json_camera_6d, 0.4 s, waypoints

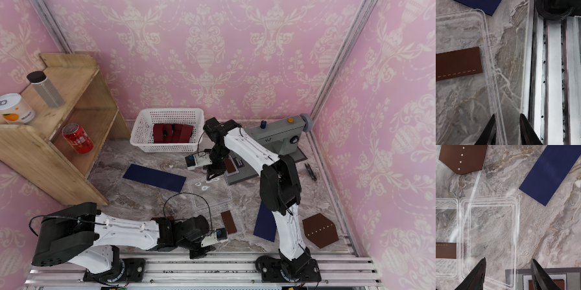R -41 111 841, -38 69 62, -31 -73 62, 52. L -22 367 769, 60 46 66, 10 77 -63, 27. Camera 867, 0 -63 -77
{"right": {"position": [-0.041, 0.111, 0.841], "rotation": [-0.875, -0.042, -0.483, -0.306, -0.725, 0.617], "gripper": 0.052}, "left": {"position": [-0.022, 0.367, 0.769], "rotation": [0.797, -0.440, -0.413, 0.100, 0.771, -0.629], "gripper": 0.027}}

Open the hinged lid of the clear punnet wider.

{"right": {"position": [-0.048, 0.128, 0.873], "rotation": [-0.875, -0.042, -0.483, -0.306, -0.725, 0.617], "gripper": 0.040}, "left": {"position": [-0.021, 0.365, 0.772], "rotation": [0.798, -0.440, -0.412, 0.100, 0.771, -0.629], "gripper": 0.025}}
